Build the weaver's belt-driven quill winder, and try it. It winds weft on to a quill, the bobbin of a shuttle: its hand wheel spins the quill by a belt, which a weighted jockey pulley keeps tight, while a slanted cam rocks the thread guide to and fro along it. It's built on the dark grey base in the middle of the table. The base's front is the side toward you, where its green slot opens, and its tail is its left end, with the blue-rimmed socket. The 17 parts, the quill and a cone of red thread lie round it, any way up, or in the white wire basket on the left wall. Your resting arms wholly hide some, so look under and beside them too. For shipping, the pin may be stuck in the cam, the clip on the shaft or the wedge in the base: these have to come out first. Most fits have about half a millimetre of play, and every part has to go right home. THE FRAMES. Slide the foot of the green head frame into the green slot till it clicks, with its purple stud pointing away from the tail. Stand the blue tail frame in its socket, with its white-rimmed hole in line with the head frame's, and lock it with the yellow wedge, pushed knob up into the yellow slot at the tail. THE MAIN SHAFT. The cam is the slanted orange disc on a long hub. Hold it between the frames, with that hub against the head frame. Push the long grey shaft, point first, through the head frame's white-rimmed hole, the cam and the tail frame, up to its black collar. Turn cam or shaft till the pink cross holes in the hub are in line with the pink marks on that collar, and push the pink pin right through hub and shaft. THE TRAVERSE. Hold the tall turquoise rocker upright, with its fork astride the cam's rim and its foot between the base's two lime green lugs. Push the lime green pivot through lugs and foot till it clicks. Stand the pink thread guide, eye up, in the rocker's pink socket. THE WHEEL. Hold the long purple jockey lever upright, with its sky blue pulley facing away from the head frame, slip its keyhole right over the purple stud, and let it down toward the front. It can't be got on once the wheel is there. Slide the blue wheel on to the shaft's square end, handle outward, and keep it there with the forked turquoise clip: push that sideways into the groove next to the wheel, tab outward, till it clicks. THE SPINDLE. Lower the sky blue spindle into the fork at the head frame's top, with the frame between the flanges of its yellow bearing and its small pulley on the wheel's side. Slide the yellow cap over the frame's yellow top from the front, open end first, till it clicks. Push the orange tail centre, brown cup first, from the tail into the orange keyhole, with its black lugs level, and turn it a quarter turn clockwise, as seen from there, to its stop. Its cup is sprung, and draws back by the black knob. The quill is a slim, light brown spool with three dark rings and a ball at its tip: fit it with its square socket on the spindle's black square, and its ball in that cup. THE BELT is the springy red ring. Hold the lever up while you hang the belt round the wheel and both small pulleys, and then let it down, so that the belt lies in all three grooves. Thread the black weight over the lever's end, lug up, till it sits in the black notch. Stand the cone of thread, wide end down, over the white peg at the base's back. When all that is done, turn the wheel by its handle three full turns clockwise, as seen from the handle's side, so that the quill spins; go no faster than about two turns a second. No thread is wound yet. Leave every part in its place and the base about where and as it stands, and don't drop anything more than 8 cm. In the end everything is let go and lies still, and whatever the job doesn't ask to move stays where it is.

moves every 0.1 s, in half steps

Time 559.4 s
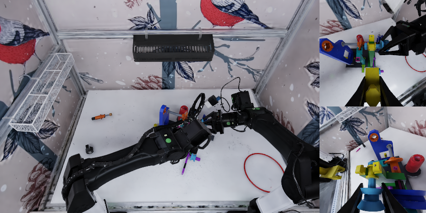C550 R542662364411544512532541585039 L528655344527569567592501462025

R503506500
R502506499
R502506499
R502506499
R502504499
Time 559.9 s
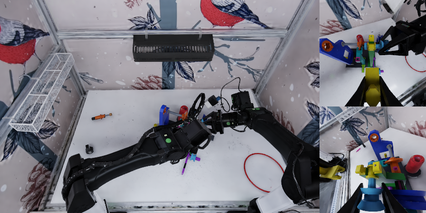C550 R542662364411543512531541586039 L528655344527569567592501462025

R502504499
R502504499
R502504499
R502502499
R500500500500500500500
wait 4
R500500500500500500514
R500500500500500500508
hold
R500494510507502500500
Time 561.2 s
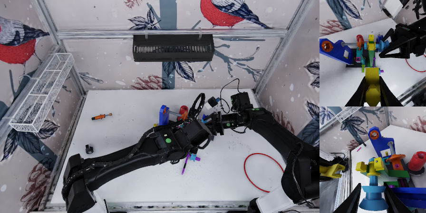C550 R542663362411544510531544584047 L528655344527569567592501462025

R500490510508500501500
R500490510508500501500
R499490508508500501500
R499490508508500501500
R499490508508500501500
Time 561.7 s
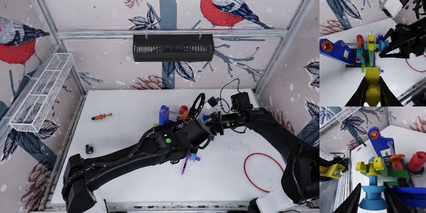C550 R542663362411544510531544584047 L528655344527569567592501462025

R499490508507500502500
R499490508506500501500
R499492508
R499492506
R499492506
R499492506
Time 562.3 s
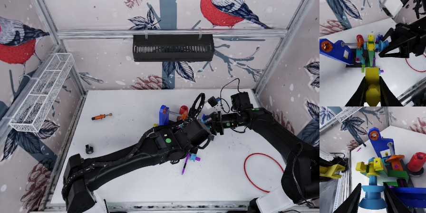C550 R542663363411544511531543585047 L528655344527569567592501462025

R499492506
R499494506
hold
hold
R501504494
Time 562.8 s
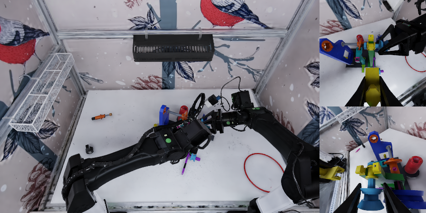C550 R542661364411543513531540586047 L528655344527569567592501462025

R501506492
R500506493
R513500490
R524494489
R539486488
R546480485
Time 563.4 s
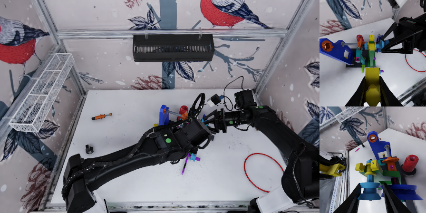C550 R545660364411544513532539586047 L528655344527569567592501462025

R551482478494498502500 L505500514
R556486475494498502500 L509500528498500501500
R553500467493498500500 L514502542
R546508462494498502500 L521498550
R525518448492494503500 L524492545
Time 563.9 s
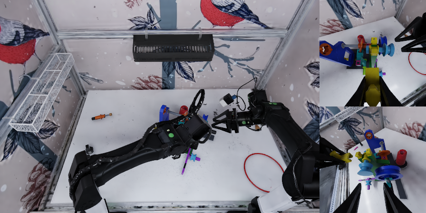C550 R557659364412545516535537586047 L529657350525570567593502463025

R514526439492494506500 L526486541
R506530435490494507500 L522484529502506496500
R502522438493494508500 L516486518502504496500
R497502454499496508500 L513488510
R493492465499496508500 L513486507
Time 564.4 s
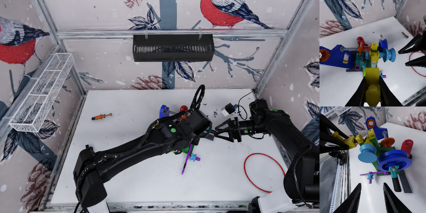C550 R559667357413547513534539585047 L530657353525571566593503462025

R491486472497498510500 L513486507
R492484476497498510500 L513486507
R492484476497498510500 L512488509
R492484476497498510500 L508492507
R491484479496498508500 L504496505
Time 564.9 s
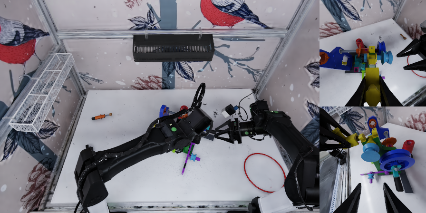C550 R559666356412546513533538586047 L532655354527570566592501461025

R493486485496498508500
R495492491495498506500
R498498494
hold
hold
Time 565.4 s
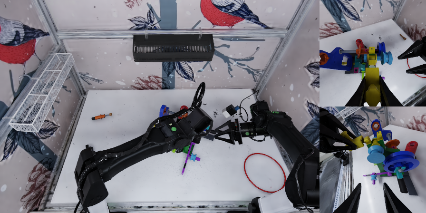C550 R558664354411543512531541586047 L532655354527569567592501461025

hold
R500502503
R500502503
R501502504
R500502503
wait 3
L501500504
L505500509
L505500514
L507500515
